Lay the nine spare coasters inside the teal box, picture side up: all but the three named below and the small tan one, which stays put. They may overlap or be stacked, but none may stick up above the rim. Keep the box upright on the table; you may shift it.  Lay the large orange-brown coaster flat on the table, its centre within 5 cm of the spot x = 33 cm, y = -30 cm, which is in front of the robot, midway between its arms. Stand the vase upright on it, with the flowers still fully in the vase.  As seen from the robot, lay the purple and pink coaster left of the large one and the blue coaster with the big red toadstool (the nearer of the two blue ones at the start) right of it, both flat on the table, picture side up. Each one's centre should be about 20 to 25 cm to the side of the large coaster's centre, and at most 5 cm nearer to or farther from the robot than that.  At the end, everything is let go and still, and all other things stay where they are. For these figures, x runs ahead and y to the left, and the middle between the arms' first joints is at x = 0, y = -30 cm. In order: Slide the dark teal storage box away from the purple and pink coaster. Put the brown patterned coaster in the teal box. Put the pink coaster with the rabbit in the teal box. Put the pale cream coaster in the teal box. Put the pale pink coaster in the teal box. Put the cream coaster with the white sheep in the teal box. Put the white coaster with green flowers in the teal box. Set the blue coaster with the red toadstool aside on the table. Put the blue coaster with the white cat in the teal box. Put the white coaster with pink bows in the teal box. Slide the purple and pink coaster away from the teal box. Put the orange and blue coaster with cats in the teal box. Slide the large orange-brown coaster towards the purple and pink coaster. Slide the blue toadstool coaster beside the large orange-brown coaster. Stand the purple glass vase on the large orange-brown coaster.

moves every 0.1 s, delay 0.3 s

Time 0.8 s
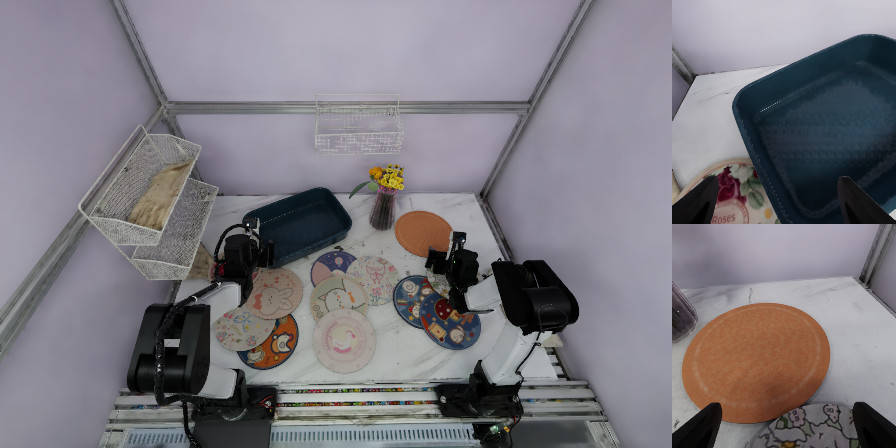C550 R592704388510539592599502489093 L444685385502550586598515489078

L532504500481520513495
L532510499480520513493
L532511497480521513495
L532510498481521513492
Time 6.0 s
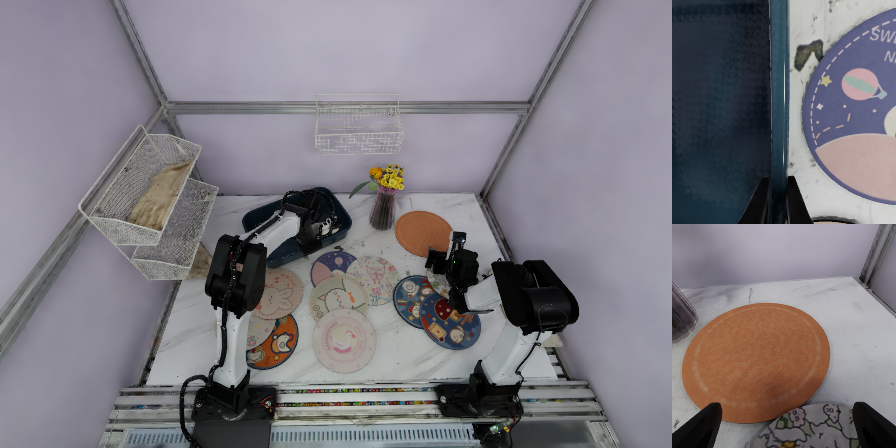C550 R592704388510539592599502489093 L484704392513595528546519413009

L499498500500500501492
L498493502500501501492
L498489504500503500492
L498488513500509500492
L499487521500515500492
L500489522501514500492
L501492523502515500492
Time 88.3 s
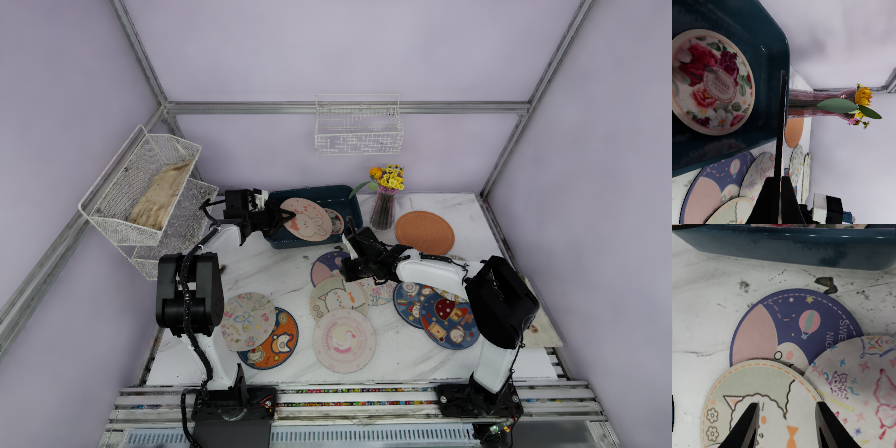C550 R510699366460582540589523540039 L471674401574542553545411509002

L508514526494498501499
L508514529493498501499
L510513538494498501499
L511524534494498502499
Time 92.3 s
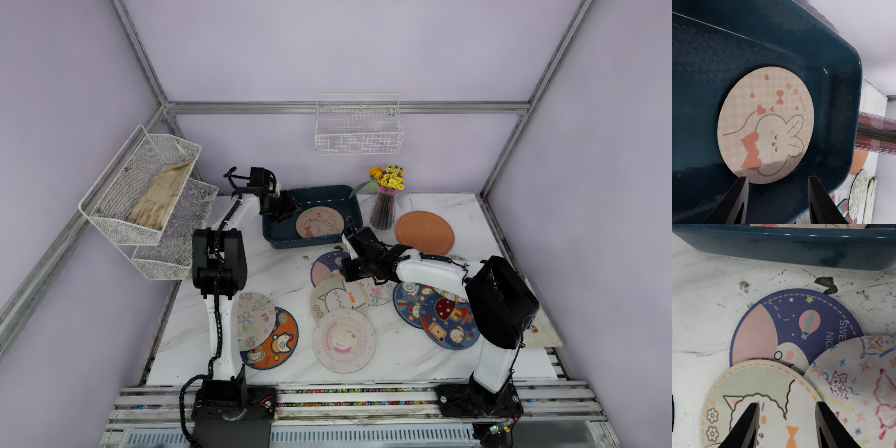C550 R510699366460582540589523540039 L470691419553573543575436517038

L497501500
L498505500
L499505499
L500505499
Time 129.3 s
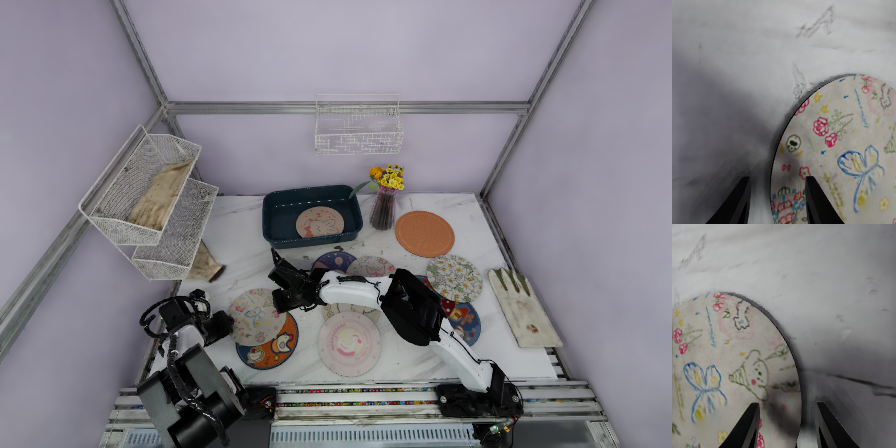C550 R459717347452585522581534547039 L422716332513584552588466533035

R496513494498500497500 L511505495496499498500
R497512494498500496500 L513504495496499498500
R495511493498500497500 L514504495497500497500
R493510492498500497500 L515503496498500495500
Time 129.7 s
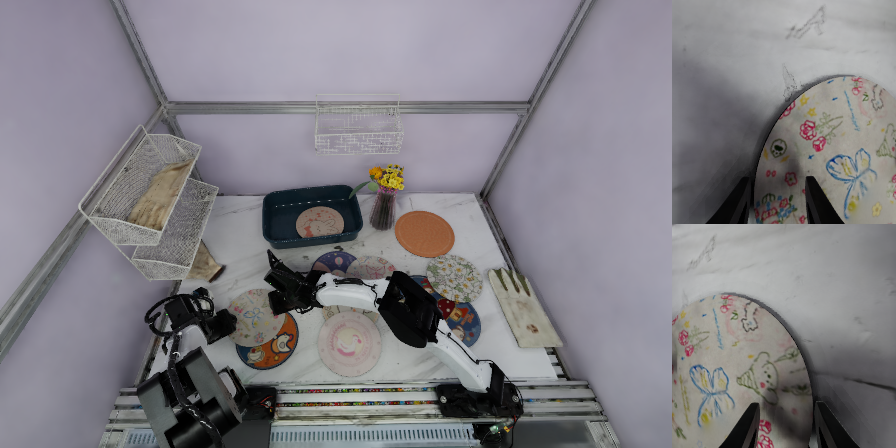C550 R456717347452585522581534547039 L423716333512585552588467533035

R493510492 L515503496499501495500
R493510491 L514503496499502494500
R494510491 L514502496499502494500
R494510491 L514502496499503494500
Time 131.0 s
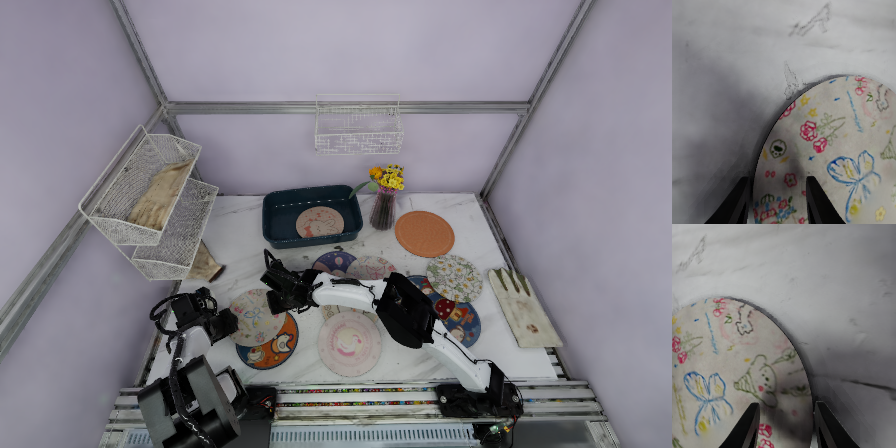C550 R456717347456587524584530545039 L424716333508586550588470537036

R494509490497497501500 L511502498499503494500
R494509490497497502500 L511502498499503494500
R494509490497497502500 L511502499500503494500
R494509490497497502500 L511502499500503494500
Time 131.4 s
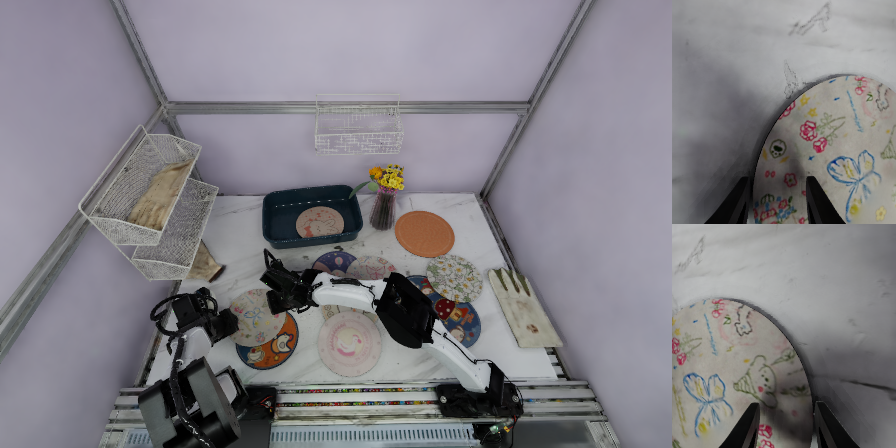C550 R456717347457587524584530545039 L424716333508586550588470537036

R494509490497497502500 L511502499500503494500
R494509490497497502500 L511502498500503494500
R494509490497497502500 L511502498500503494500
R493509490497497502500 L512502498499503494500
R493509490497497502500 L512502499500503494500
R492508489497497502500 L513501500500503494500
R491508489497497502500 L514500500500503494500
R491508489497497502500 L514497500499503494500
R491508489497497502500 L514494500500503494500
R490508488497497502500 L513491500500503493500
R490508488497497502500 L512489501501503493500
R490508487496497504500 L511486503504504487500
R489507486495496505500 L508483506507504483500
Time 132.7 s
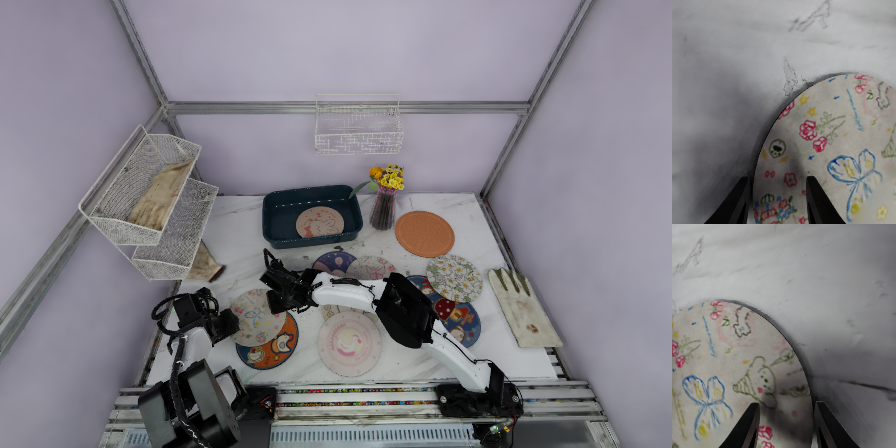C550 R456717348457587525585529545039 L425716331508587548588471538036

R489507486495496506507 L507480509510505477500
R488506485494496507507 L505478512513506476500
R489506485493496508508 L505477514515507476500
R491506484492496508500 L507477514517508476500
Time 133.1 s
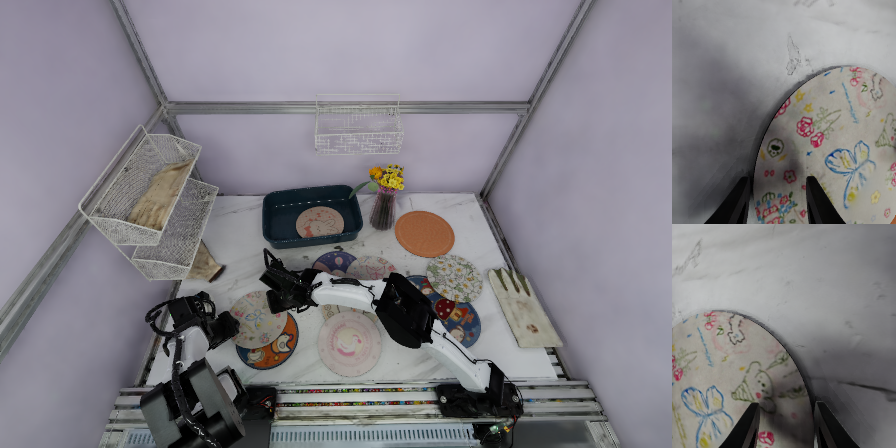C550 R456717348457587525585530544041 L426716329519587546582460541036

R492507484492495507500 L510478515517508477494
R494507483492495506500 L513480514517507477494
R494507483492495505500 L517481514516507477492
R494508481492494504500 L520482513516506477495
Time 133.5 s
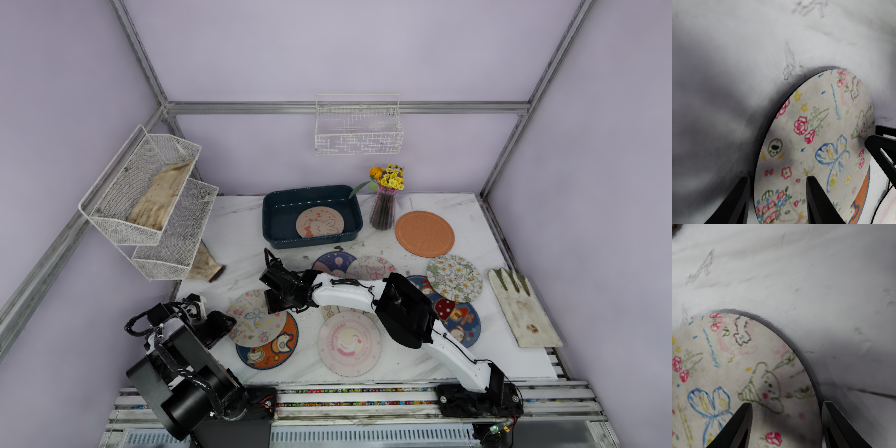C550 R454716348453585526584533544049 L425714330535579550573444538035

R498508483493495502500 L509487510511503486500
R502509489495497500500 L499490509510501494500
R506509495497499498500 L494494509508501497500
R507509497497499498500 L493496507506501499500
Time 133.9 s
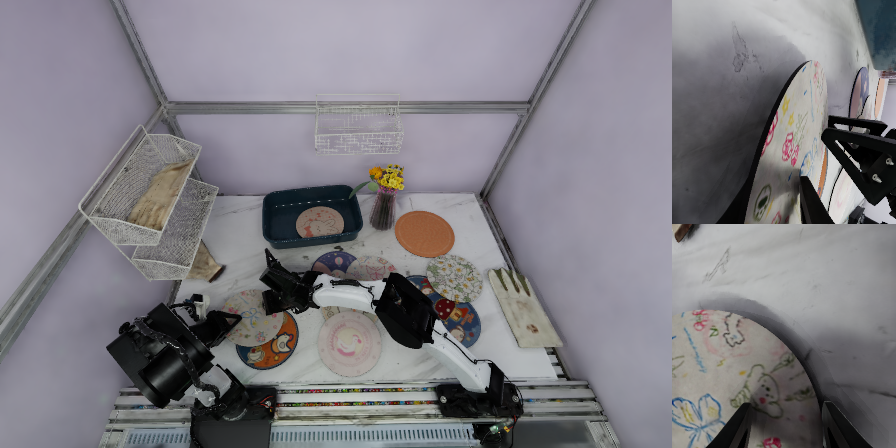C550 R451716346448583521580539545049 L432711332556562555557423528027

R507509497497499498500 L492498505504501500500
R507509497497499498500 L493497504504500502500
R507509497497499498500 L494498503503500502500
R507509497497499498500 L494499502502500502500
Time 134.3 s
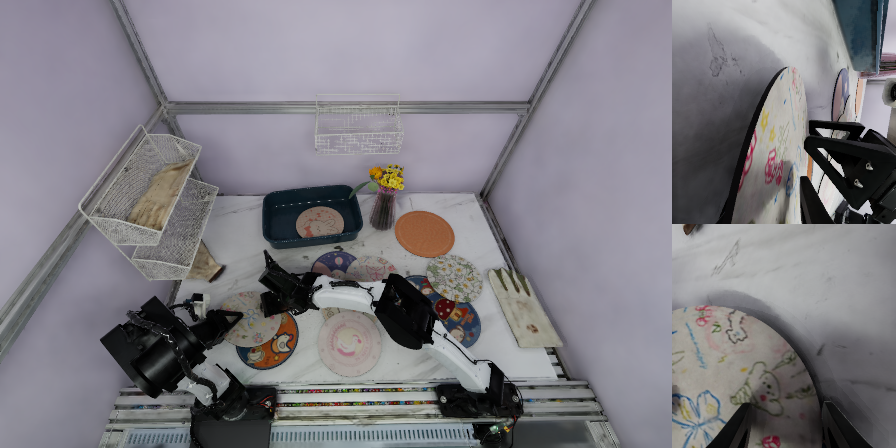C550 R451716345447582520579540545050 L432710334560555558552418524027

R507509497497499498500 L494499502502500502500
R507509497497499498500 L494499502
R507509497497499498500 L495500502
R507509497497499498500 L496501501
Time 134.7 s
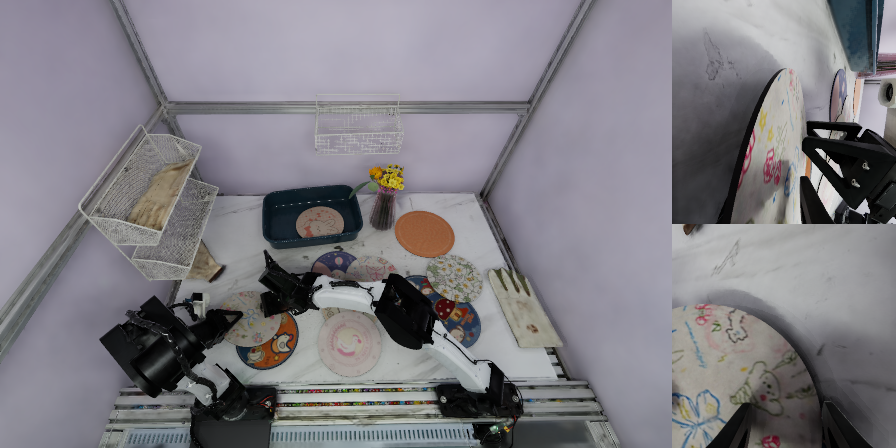C550 R451716345447582520579540545050 L432709334560554559552417522027

R508509497497499498500 L496501501
R508509497497499497500 L497501500
R508509497497500497500 L498501500
R508509497497500497500
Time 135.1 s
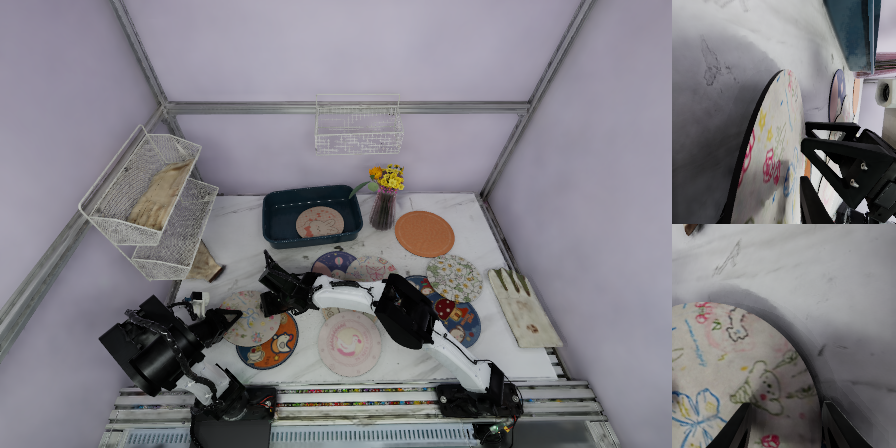C550 R450716345446582520579541545050 L432709334561553559552417521027

R508509497498500496500
R509509497498500496500
R509510497498500496500
R508509497498500496500
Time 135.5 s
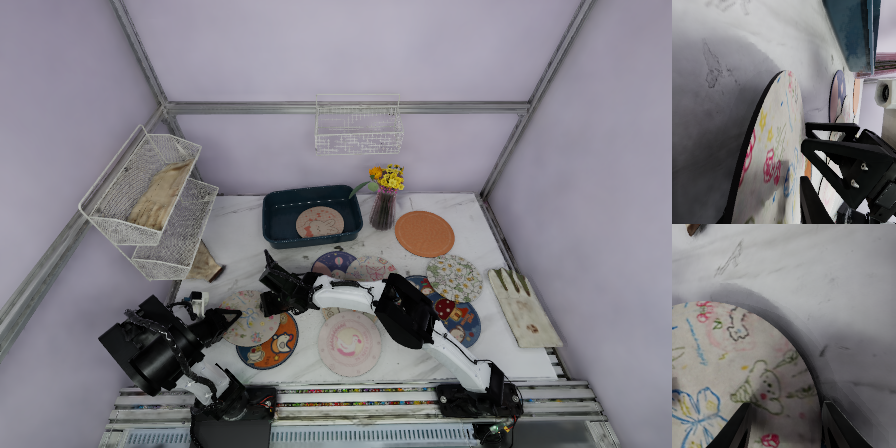C550 R450716345445582519579542546050 L432709334560553559553418521027

R508509497498500496500
R508509497498500496500
R508509497498500496500
R508509497498500496500
R509507498498500496500 L499497500500500499492
R510505498498500496500 L500492500501500498492
R515501500498500496500 L502485501502500495486
R520498503498500496500 L504479501503501492489
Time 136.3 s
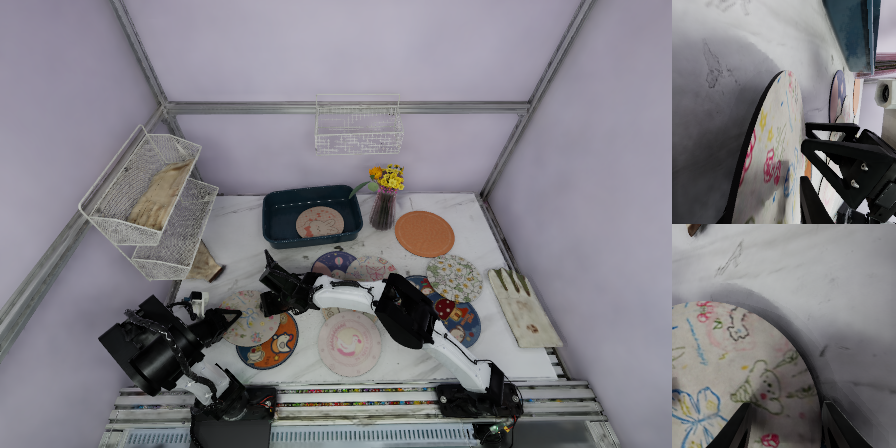C550 R450716345445581519578542546050 L431709334560553559553418521025

R527489506499501495500 L505474502505501491486
R533481510500501494500 L503474502505501493491
R543476513502502492500 L501478501504501497500
R546468517505504493500 L502478500503501498500
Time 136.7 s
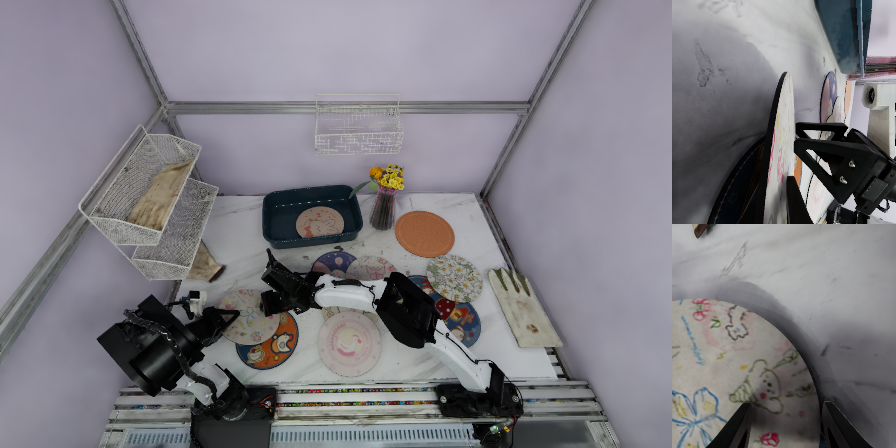C550 R451715344443580516577546545050 L432704335564548560545413521003

R546462520506505494500 L505479500503500497500
R546460525509506496500 L505482499503500497499
R544458527511506498500 L504484500503500497499
R545457527513506499500 L503486500502500498499
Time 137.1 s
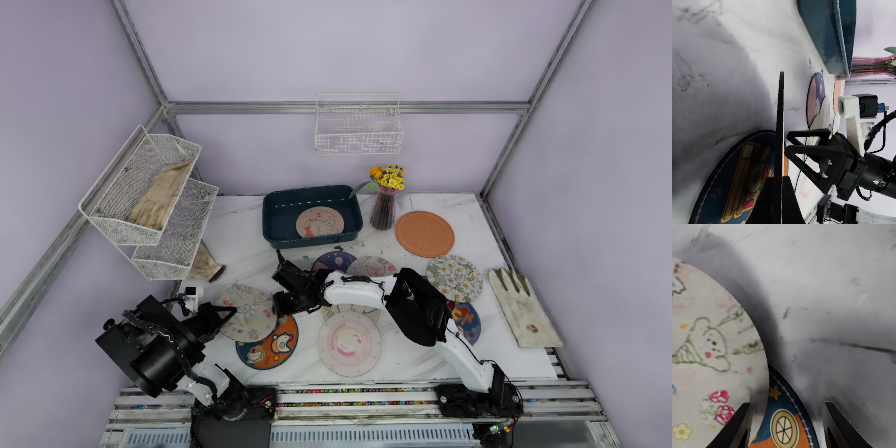C550 R462716342450586512580541543049 L431700335565547560545413519002

R531458527514505500500 L503488501503500498499
R531458528515506500493 L503489501503500498499
R534459528515506500493 L503491501503499498499
R543461528515507499495 L502492502503499499499
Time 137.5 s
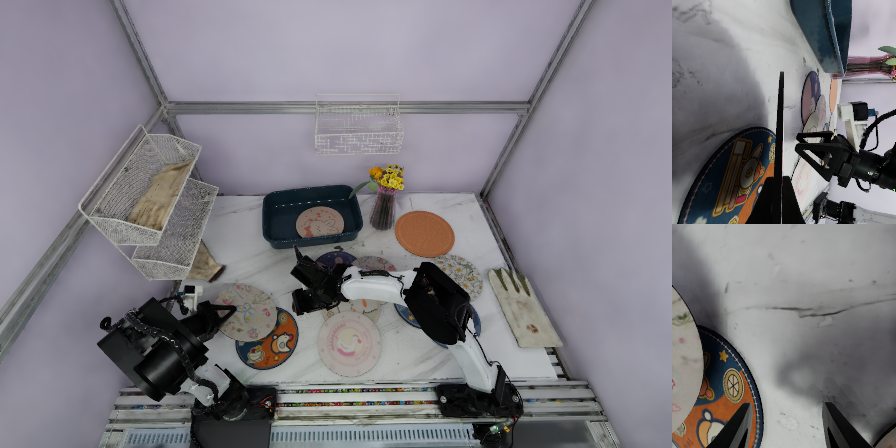C550 R477714343457589512585536540049 L432698335565547560545413519002

R532460529514506500500 L502492502503499499499
R532459531515506500500 L502492502503499498499
R535461529515506499500 L503493501
R545464527515506498500 L504494501
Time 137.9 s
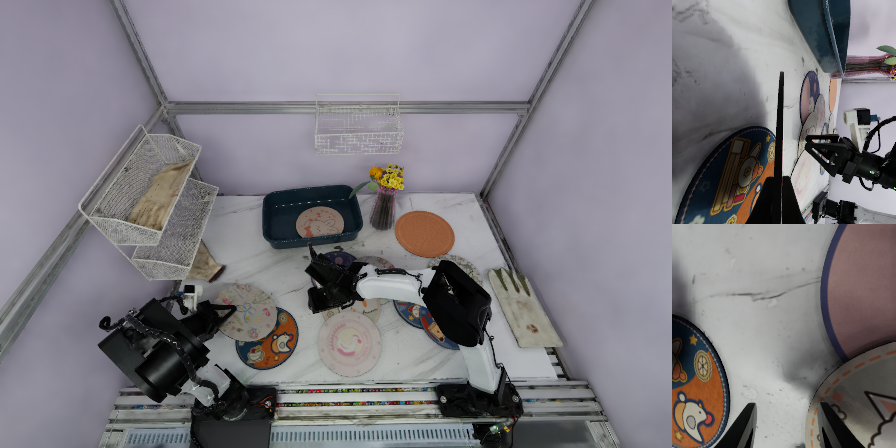C550 R490711345461591517588530537042 L432697335565546560545413518002

R537464527514506499500 L514486503500502499499
R527465526514505499500 L525478505500503500499
R516467523513504500500 L527478506499503499499
R511471520512503500500 L527479511498502497499
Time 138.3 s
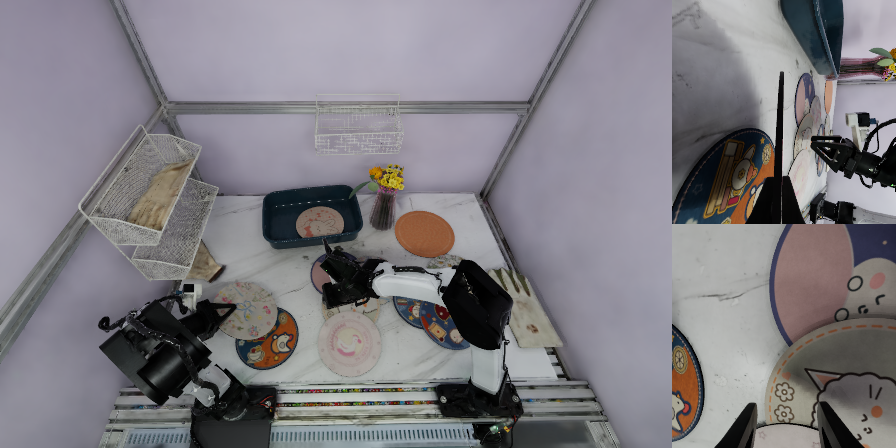C550 R501708347465591522590526535042 L432695335565544562544412517002

R509472518511503500500 L525486515496501495499
R507472518511502501500 L523488517496501496499
R506471518511502501500 L518489517498499497499
R506471518511503501500 L511492515498497498499
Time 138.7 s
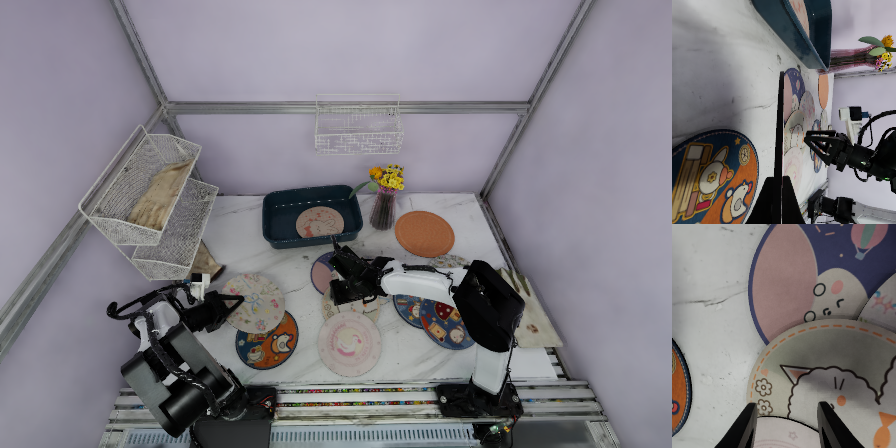C550 R503707349466591524590525535042 L442687338568545558547413513002

R505470518511503501500 L507495514498497498499
R504473517509503502500 L505498514
R503481513507502501500 L504500513
R501490509504501500500 L503500513500499502499
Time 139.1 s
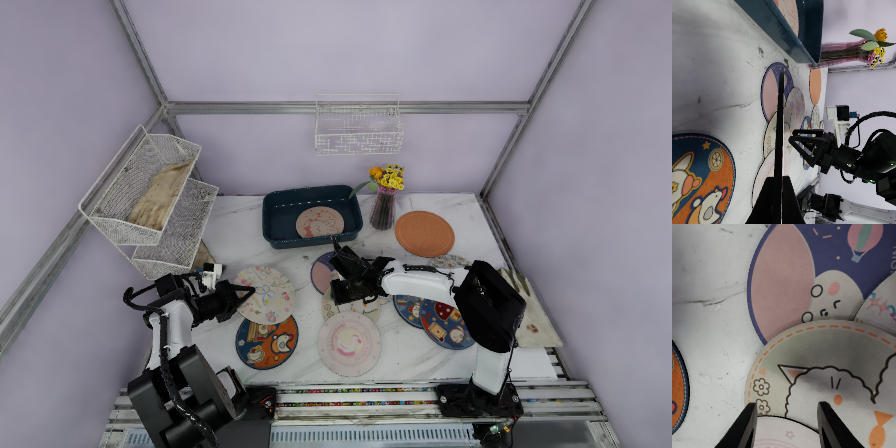C550 R504706349466590526590524535042 L447682341570544556545411513002

R498496505 L502500512501499503499
R497497502 L501501511501499504499
R497499501 L501500512501499504499
R498501500 L500500511501499504499
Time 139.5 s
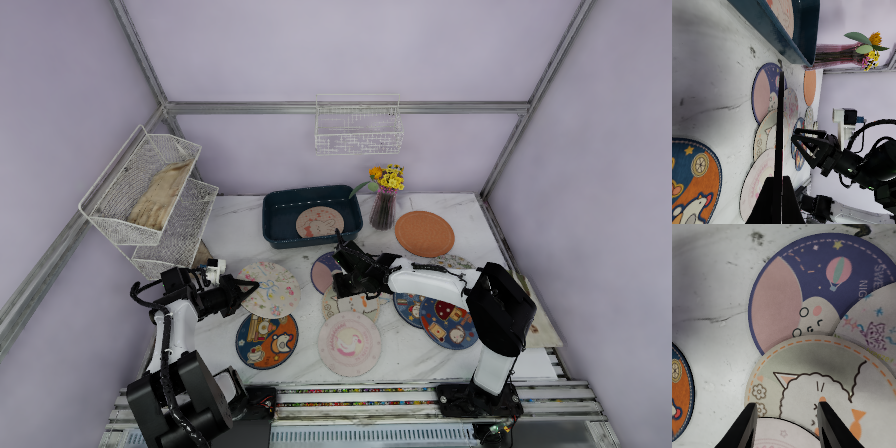C550 R505700353466588533591521535042 L450681344572542555541410515002

R499502499 L498500510502499504499
R499502499 L496501509502498505499
R499503499 L495501508503498505499
R499503499 L495501508503499505499
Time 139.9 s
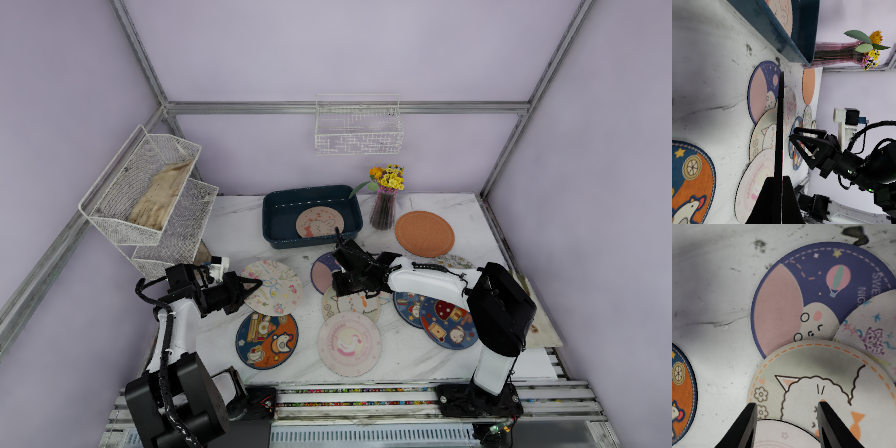C550 R505699353466588534591522536042 L452680345573542554541410516002

R500503499 L496501507503499505499
R500502499 L497501506502499504499
R499502499 L497501505501499503499
R499502499 L498500503
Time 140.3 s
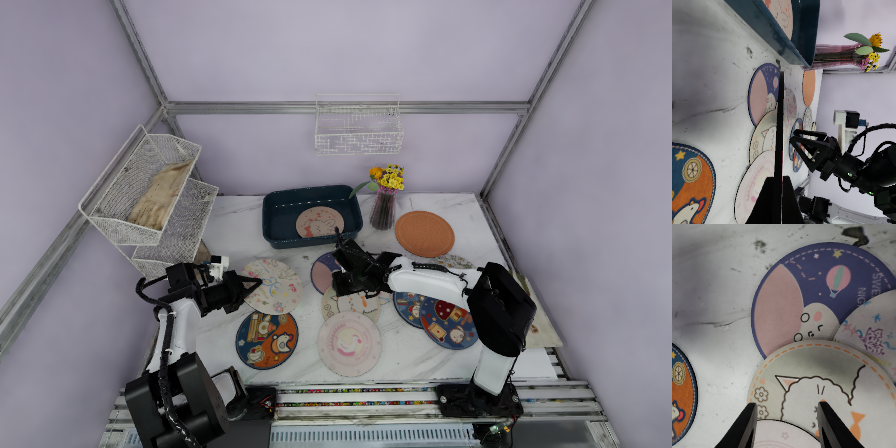C550 R505699353466588534591522536042 L451680346572543555541410516002

R500502499
R500502500
R500502499
R500502499
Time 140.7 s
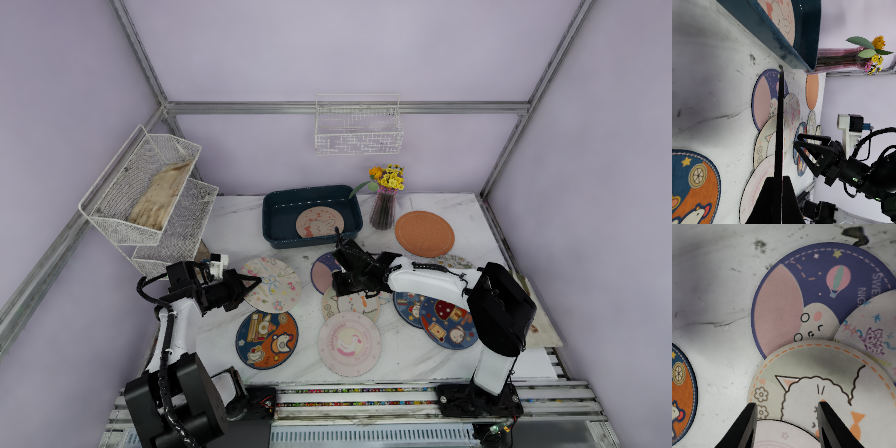C550 R505699353466588534591522536042 L450681347570545556544412515002

R500502499
R500502500 L505497501501501500499
L509495501500502500499
L516492513501503500499
L520490525501503500499
L516490529
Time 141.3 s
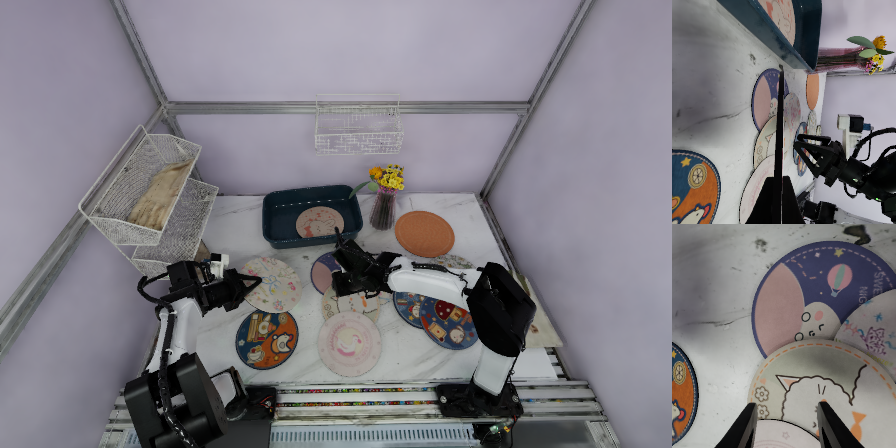C550 R504700353466588533591522536042 L452681347571545555544412515002

L511492537
L508494542500498500499
L510494547
L505495536
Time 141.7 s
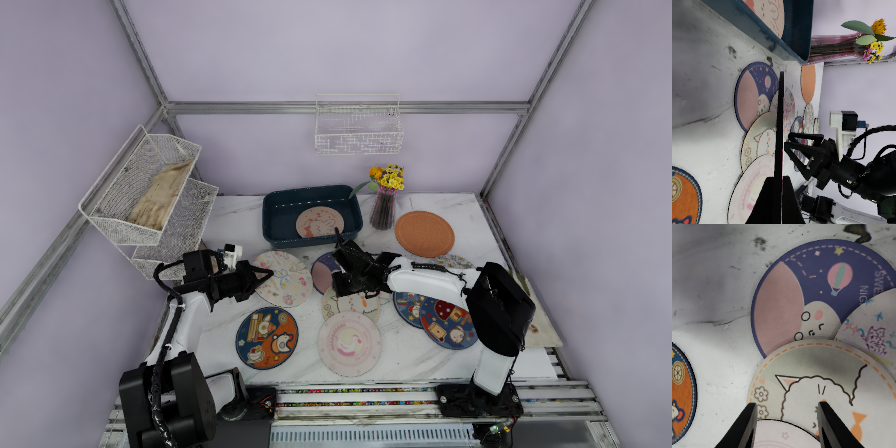C550 R504700353466588533591522536042 L459678354574545551545412513002

L505495536502497501499
L506496538502498501499
L510496546
L506498535
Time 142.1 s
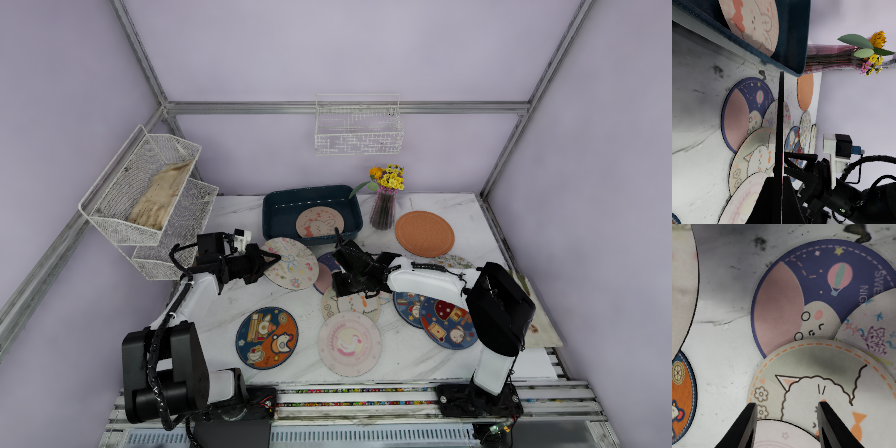C550 R504700353466588533591522536042 L463677364574545550545412513002

L505498535502498501499
L505498538
L508499546
L505500535
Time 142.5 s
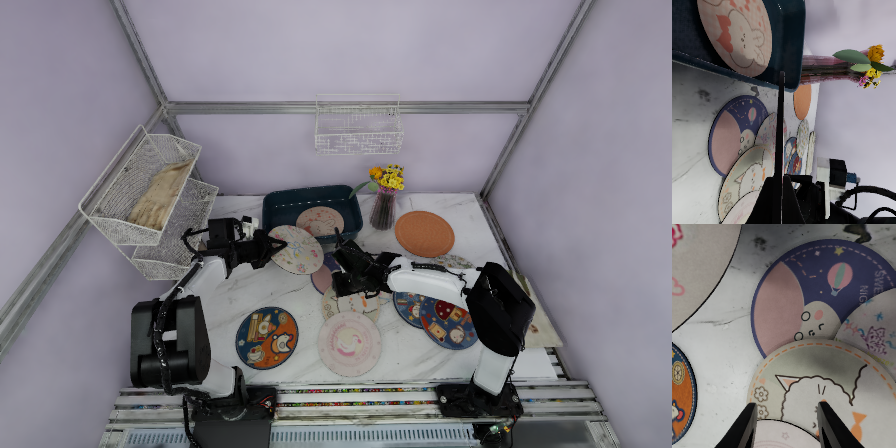C550 R504700353466588533591522536042 L466676375574545550545412513002

L505501533
L506500537
L509500546
L506502534
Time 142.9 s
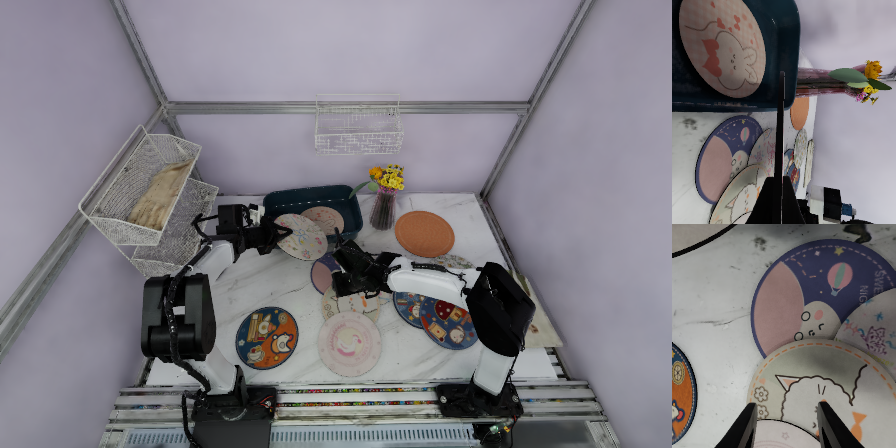C550 R504700353466588533591522536042 L469676386574545550545412513002

L505504533
L505504535500499500499
L508503545
L506507532
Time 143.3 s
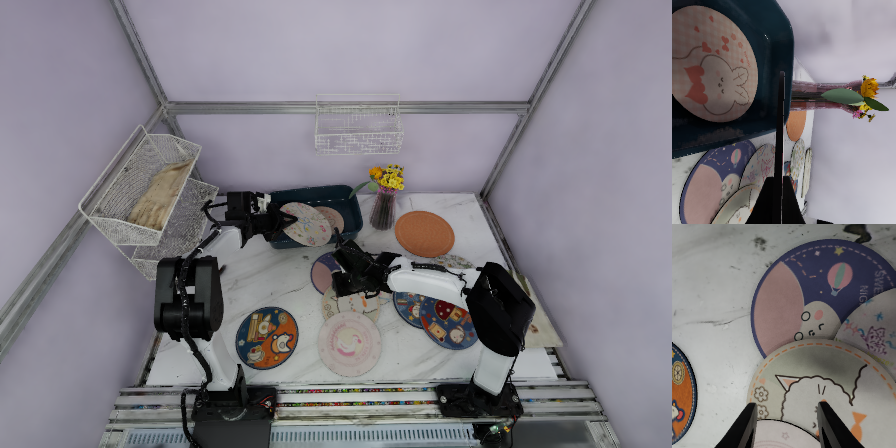C550 R504700353466588533591522536042 L472675398574545550545412512002

L506509530
L506510532497499501499
L508509542
L506511529497499501499
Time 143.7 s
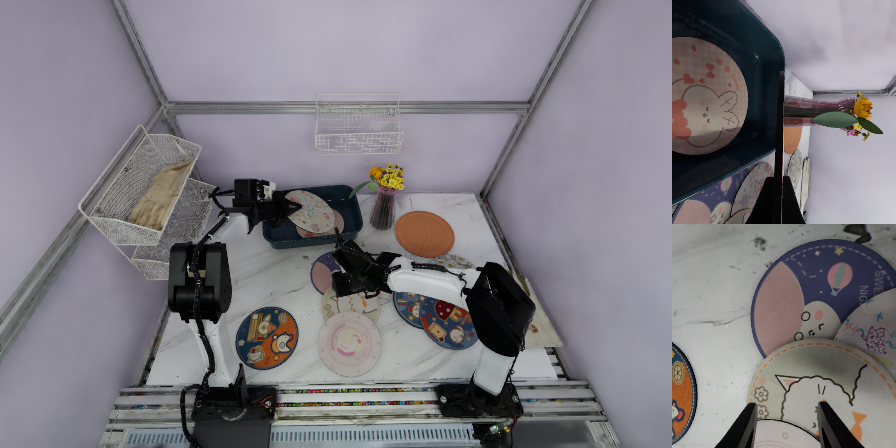C550 R504700353466588533591522536042 L475674409574543551545411510002

L505521526496499501499
L505529527495499500499
L503541525496499501499
L501553515496499501499
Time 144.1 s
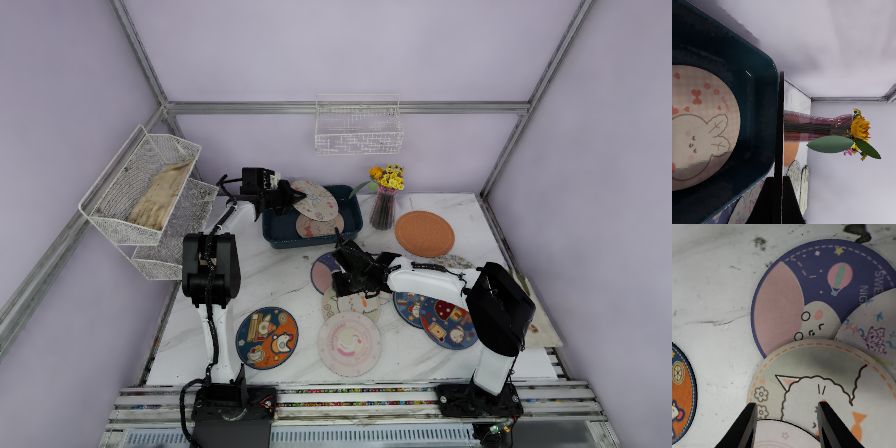C550 R504700353466588533591522536042 L478673420574543551545411509002

L499547505497499501499
L499544503
L499544503
L498544503500499501514
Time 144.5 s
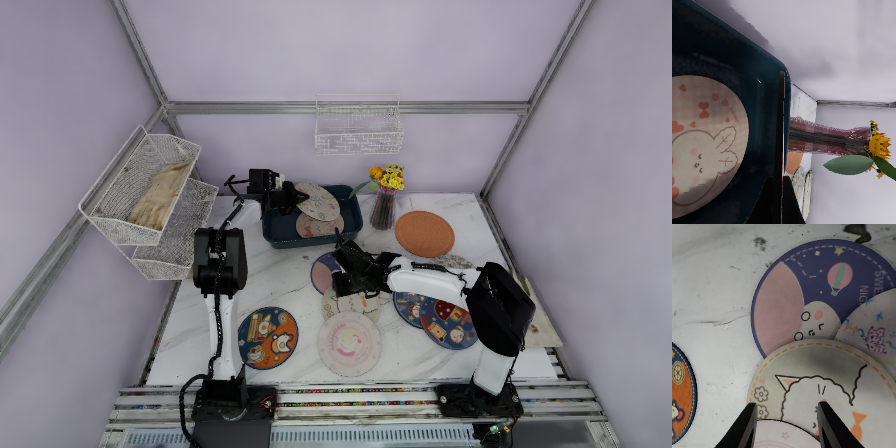C550 R504700353466588533591522536042 L480682426574545550545412511002

L498543502499499501505
L497536501499499502509
L497528500500499503505
L496524500500499505521
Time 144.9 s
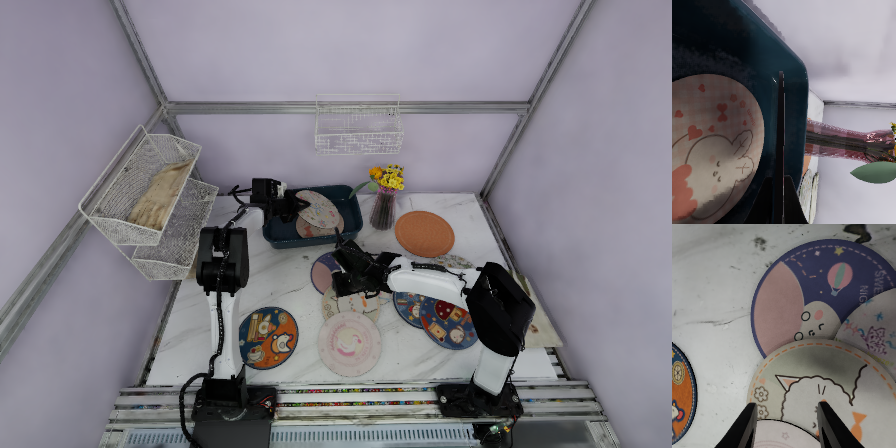C550 R504700353466588533591522536042 L480693426574545550546412512009

L494525499499499507516
L491532497497500512518
L488539495495500516510
L486544493494500519511
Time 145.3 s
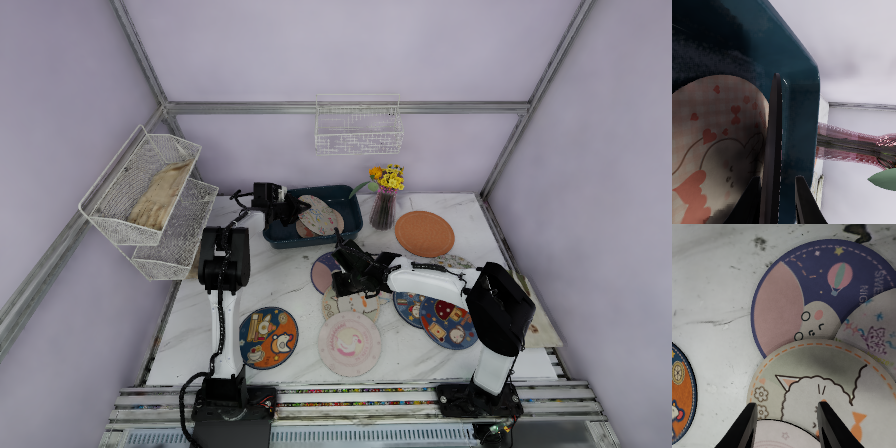C550 R504700353466588533591522536042 L479695427573546551547413511028

L484546493494500522506
L482543492493500522505
L480540493493500522500
L479529493494501520500
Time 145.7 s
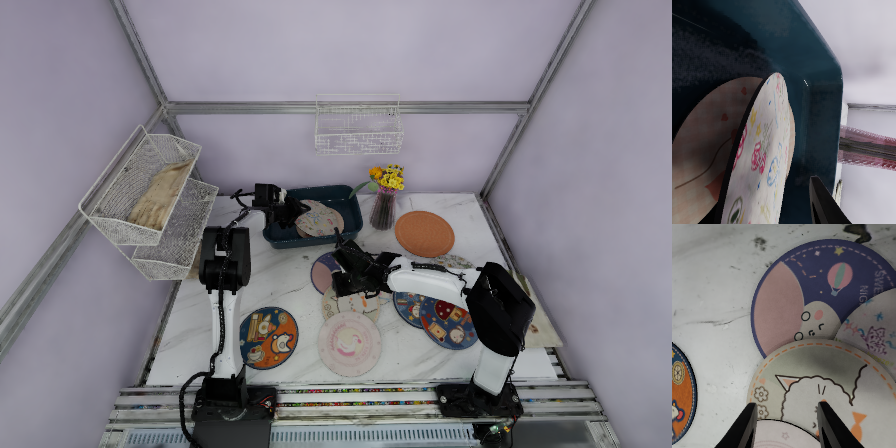C550 R504700353466588533591522536042 L476702425565557549559420514044

L480520492494501519500
L483503490494501515500
L486488489495500512500
L490469486497501505494
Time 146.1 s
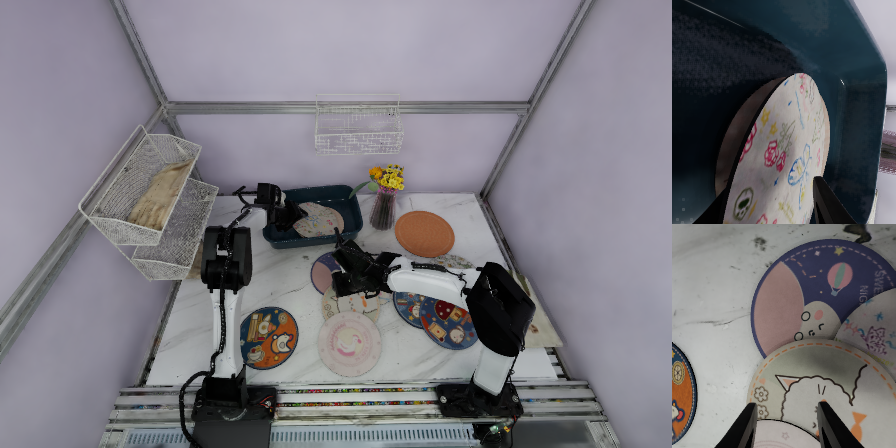C550 R504700353466588533591522536042 L472706424554569547572433516045

L493450484499501501494
L495444487502501498495
L497445491504501497500
L498464493503501497500
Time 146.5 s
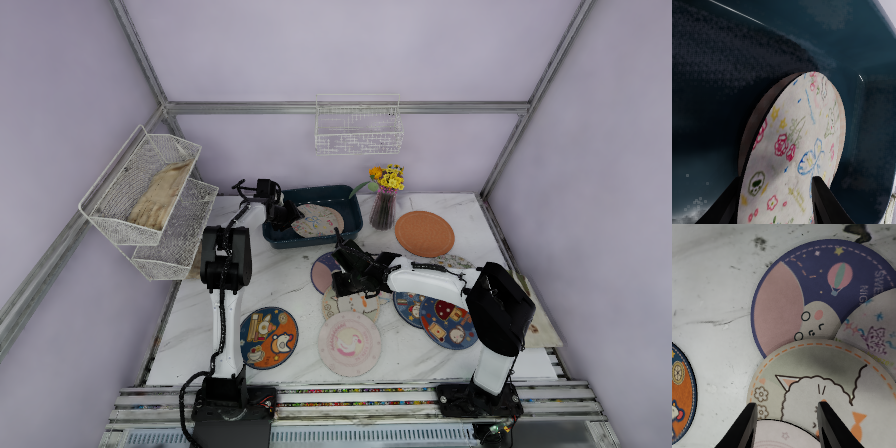C550 R504700353466588533591522536042 L470704421550576542576439520040

L497483494
L496495495
L495496496
L495496497
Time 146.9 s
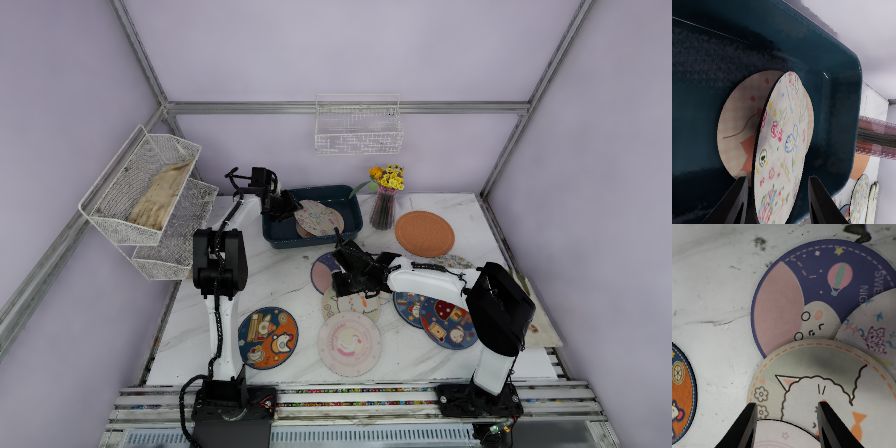C550 R504700353466588533591522536042 L470690420552573545575436516039

L495495498
L495495498
L496495498
L498495499
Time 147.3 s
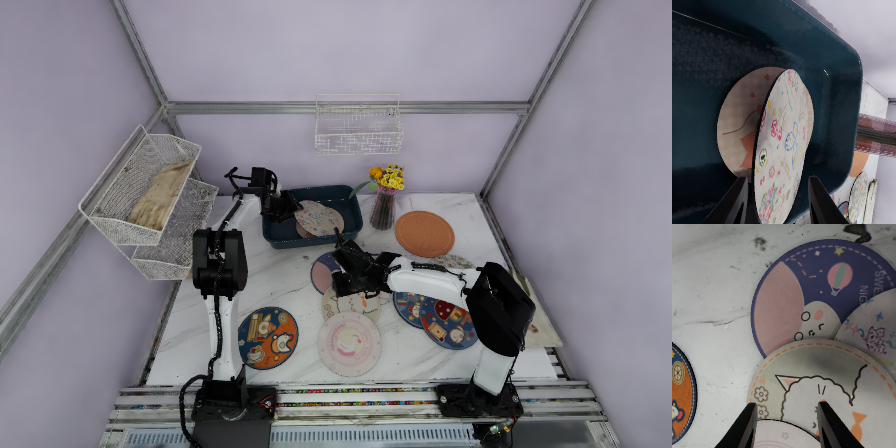C550 R504700353466588533591522536042 L470691419552573544575436517039

L500496499
hold
L500502499
L500503499
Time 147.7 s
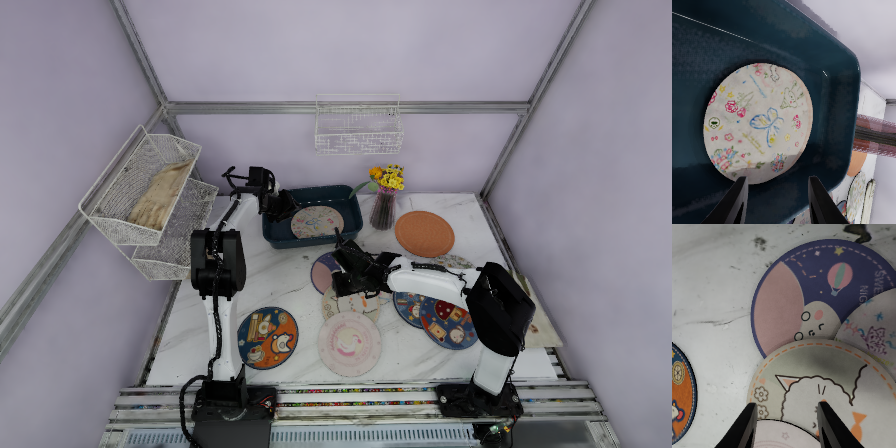C550 R504700353466588533591522536042 L469689419552572545574435517039

L500503499
L500503499
L500503499
L500503499
L500503500
L500502500
hold
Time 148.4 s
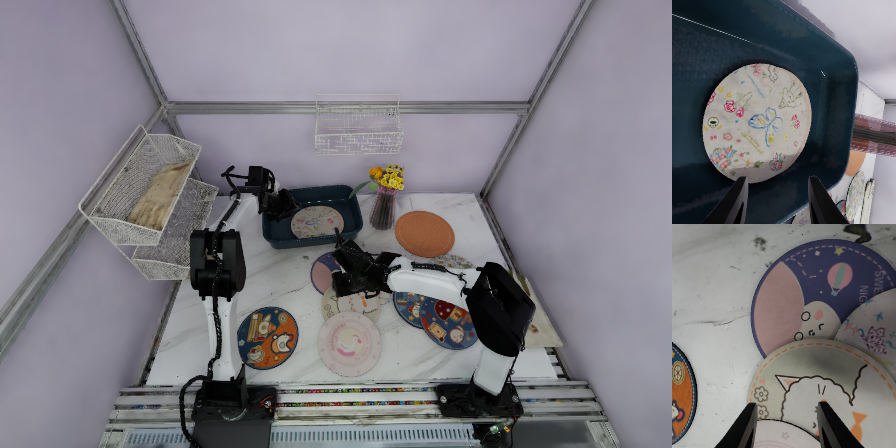C550 R504700353466588533591522536042 L469689419552572545574435517039

hold
R503500496500502501500 L503501491500502502500
R505501492500504501500 L505500482500503503500
R509502486500507501500 L509498469501505504500
R514502481500508501500 L510492465504507505500
R514497479501509502500 L513489464506508505500
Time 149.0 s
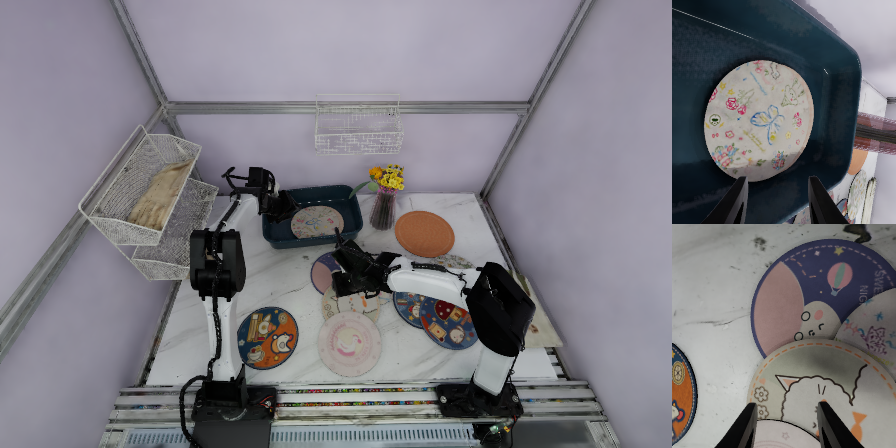C550 R505700353466588533591522534042 L469691416552574542575437518039

R513493481502510504500 L514490466507509506500
R513493482502511504500 L513494466507509506500
R514496482502511503500 L512498466506508506500
R515497482502512503500 L512500465505508506500
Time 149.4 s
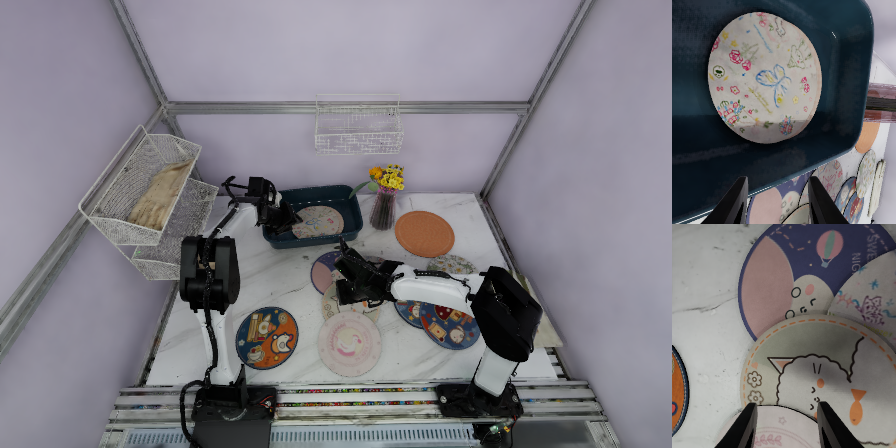C550 R508702347469589533593523528042 L472690402553576539578439512039

R516498482502512503500 L512500465505508507500
R516498482502512503500 L512500466506509507500
R516498483502512503500 L512502465506509506500
R516498482501512503500 L511503465505508506500
